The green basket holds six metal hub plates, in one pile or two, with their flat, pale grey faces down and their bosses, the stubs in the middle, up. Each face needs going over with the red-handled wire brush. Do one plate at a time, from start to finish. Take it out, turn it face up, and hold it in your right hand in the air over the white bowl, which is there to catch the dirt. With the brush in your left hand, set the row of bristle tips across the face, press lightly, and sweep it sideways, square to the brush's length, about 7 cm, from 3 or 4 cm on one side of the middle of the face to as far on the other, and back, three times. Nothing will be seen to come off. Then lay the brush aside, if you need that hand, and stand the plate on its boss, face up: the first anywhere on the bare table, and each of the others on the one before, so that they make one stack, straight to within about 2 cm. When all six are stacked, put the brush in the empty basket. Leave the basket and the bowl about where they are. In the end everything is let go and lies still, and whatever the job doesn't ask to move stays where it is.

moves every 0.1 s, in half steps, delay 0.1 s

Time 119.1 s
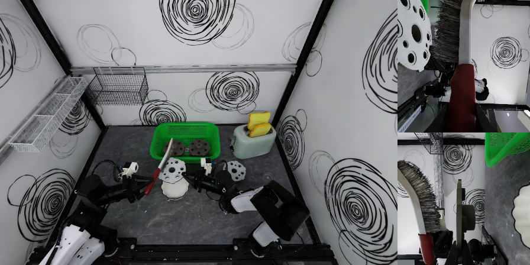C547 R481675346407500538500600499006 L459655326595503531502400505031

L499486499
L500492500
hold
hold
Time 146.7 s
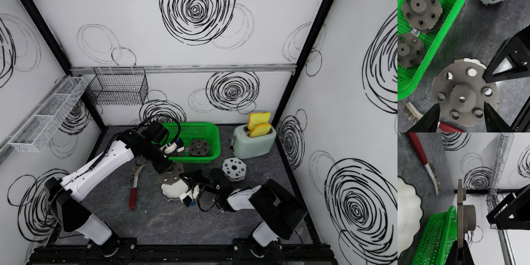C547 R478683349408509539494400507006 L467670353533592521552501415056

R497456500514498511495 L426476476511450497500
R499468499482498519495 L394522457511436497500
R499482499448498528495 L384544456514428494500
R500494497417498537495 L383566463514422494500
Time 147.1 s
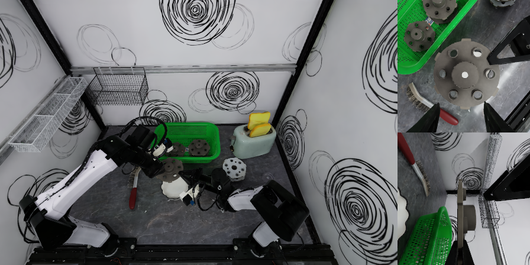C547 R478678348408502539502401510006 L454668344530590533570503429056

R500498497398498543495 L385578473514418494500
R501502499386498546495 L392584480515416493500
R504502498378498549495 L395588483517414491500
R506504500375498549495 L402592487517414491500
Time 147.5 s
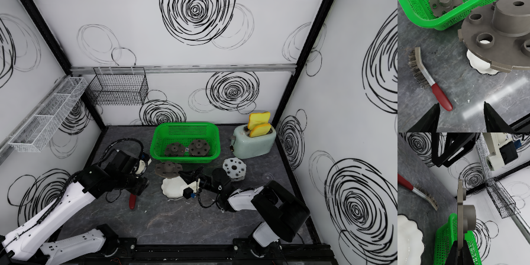C547 R478677347408500538522419555006 L436681336518586547591504459056

R508504500372498550495 L406596491517414491500
R508506500372498550495 L415602496515418490500
R508508500372498550495 L424604499515424490500
R510512498372498550495 L439596497508440494500
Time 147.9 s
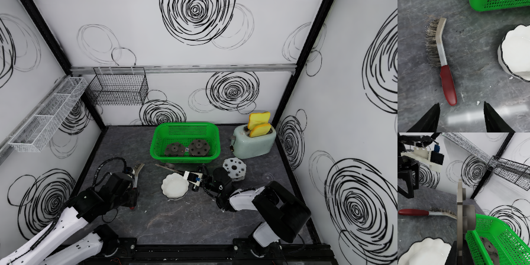C547 R478674346407499538536470588006 L424698331503583556600500495056

R510514498371498548495 L450584497504452498500
R513518498371498548495 L468548502504468501500
R513520498371496545495 L478524506506478503500
R514520497372496547495 L485508510506486503500
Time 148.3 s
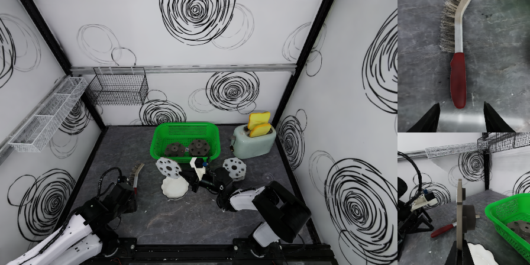C547 R478673346407498538535532588006 L419707330496583556599498511056

R511520497372496547495 L486506509504490504500
R511520497372498547495 L486510503502492507500
R511520497372498547495 L484510502502492507500
R513522498381498544495 L486512500499494507500
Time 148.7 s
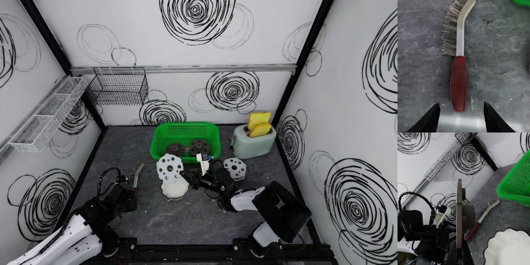C547 R479672346407498537519582553006 L419707331494582558599497514056

R513522498386498541495 L490510499499498504500
R511520500410500530495 L494506500
R511520503431500523495
R510522501455502512495
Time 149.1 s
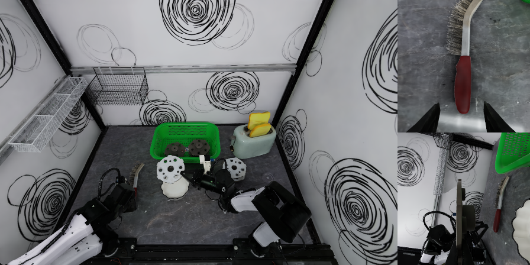C547 R480672346407498537504599515006 L417708331492582557599499516056

R510520501473502505495
R507522501483502500495
R507520501490504499495
R507520501493504496495
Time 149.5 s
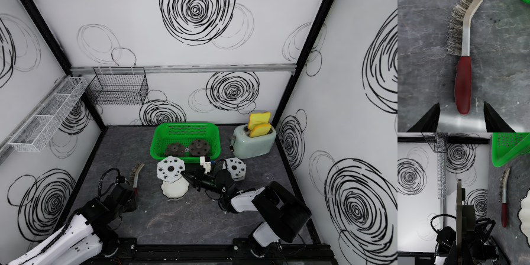C547 R481672346407498537498600502006 L417708331492582557599499516056

R507522501494504494495
R506520503496502496495
R504516504
R504512504
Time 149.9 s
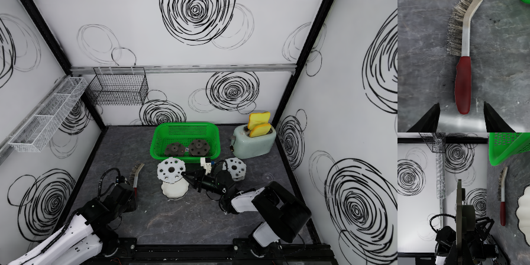C547 R481673346407499537499600500006 L417708331492582557599499515056

R502510504
R500508503
R499508501
R499508501
R499508501 L507506510501504499500
R499508501 L513510524506508497500
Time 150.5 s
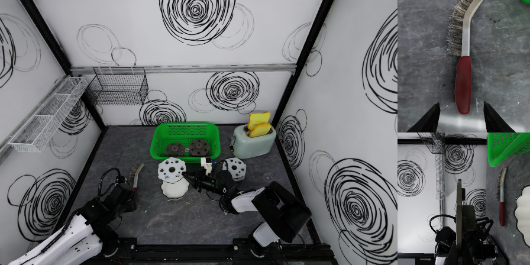C547 R481673346407499538499600500006 L417708331492581557599499515056

R499506501 L513522532507508496500
R499506501 L514530538507510496500
L512536537506508497500
L512534534506508497500
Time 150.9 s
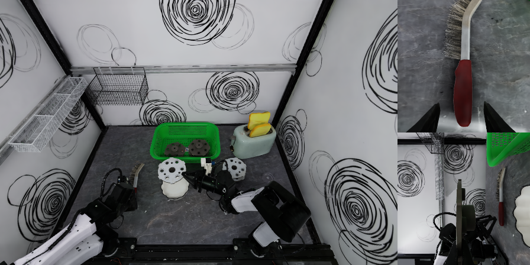C547 R481674346407500538499600499006 L417714335492581558599500514056

L513522529507508496500
L512516525507506496500
L510512521507504496500
L509514517
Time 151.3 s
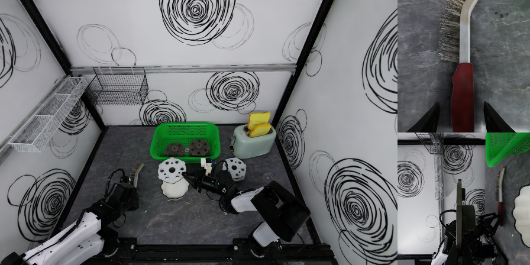C547 R481674346407500538499600499006 L417719337493581559599500512056

L506512511503502497500
L506510508500502497500
L503510506
L501512501497502500500
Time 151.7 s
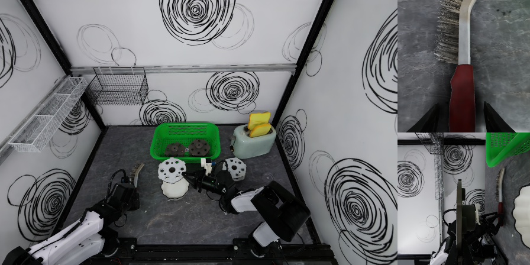C547 R481674346407500538500600499006 L417721338493581558599499512056

L501514499
L504508501
L506504503
L504502501
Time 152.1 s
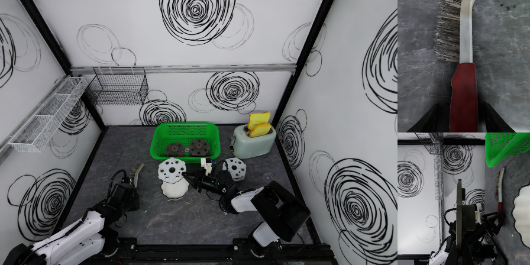C547 R481675346407500538500600499006 L416722338493581558599500512056

L504502501
L503502500
L504502501
L503502500
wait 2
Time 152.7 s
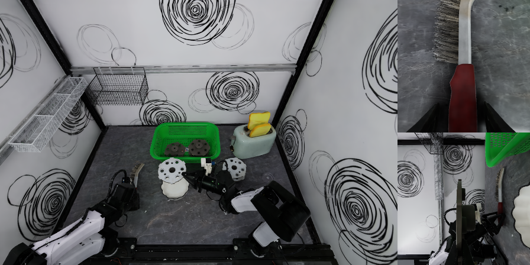C547 R481675346407500538500600499006 L416722338493581558599500512056

hold
L501502499499500499460
L501502499499500499460
L504502498497500497463
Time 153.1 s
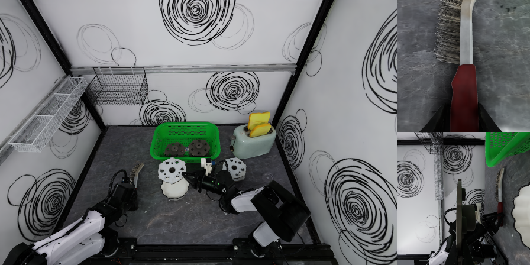C547 R481675346407500538500600499006 L416722338492581558599501512031

L503502497499500499470
L503502497499500499470
L503502497499500499470
L498492487494498500490
L495482479490498502490
L502446477491498497490
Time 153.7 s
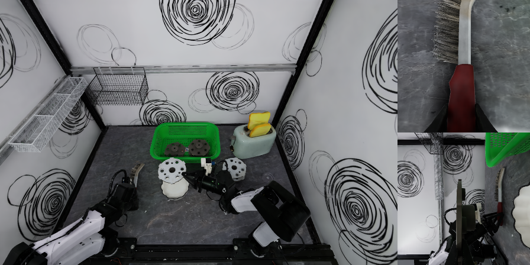C547 R481675346407500538500600499006 L416722338493581558599500512031

L508418477494498494490
L528392494509494467490
L543378513526488444490
L553376514528488427490
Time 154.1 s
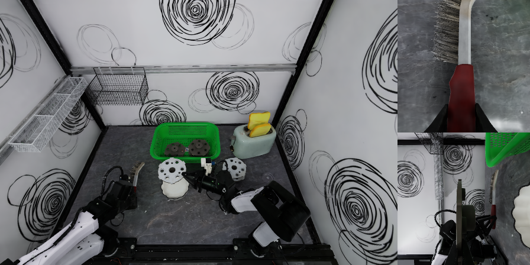C547 R481675346407500538500600499006 L420709336504580559598487512031

L558376511526492420490
L567366508525500419490
L574354507528508419490
L578340505529516420490
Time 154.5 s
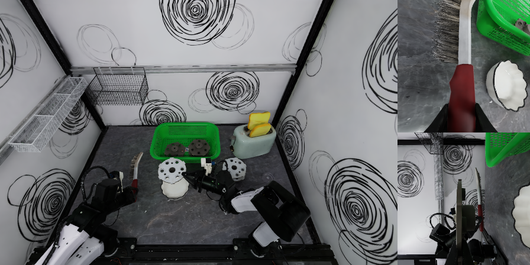C547 R481675346407500538500600499006 L429694337530567568586450512031

L581328505532520420490
L584320502532524420490
L586312497534530419490
L585314487529534417490
